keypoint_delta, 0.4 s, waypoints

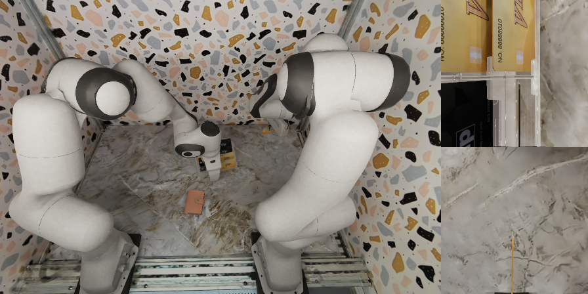R 257 694 717, 1 100 5, -35 -4 93, 1. L -37 807 567, -4 99 13, 27 14 -95, 1. Camera 868, 2 76 65, 100 -2 0

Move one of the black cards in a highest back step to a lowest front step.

R500500500499500505502500496 L498504495501500501503502492
